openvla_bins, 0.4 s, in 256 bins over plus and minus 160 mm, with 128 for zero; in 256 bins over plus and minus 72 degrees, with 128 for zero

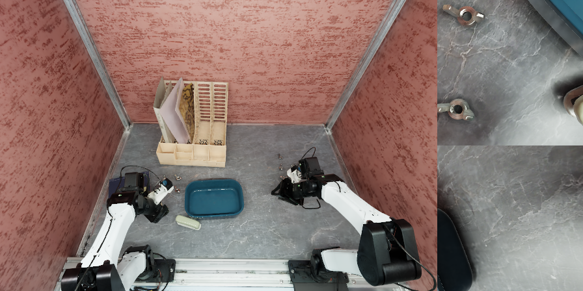R 239 200 869, -51 33 79, 79 55 28, 34. L -225 244 844, 27 32 91, 76 51 -40, 54. Camera 896, 0 -63 -78

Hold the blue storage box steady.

58 123 111 133 127 96 102 129 135 119 129 176 177 155
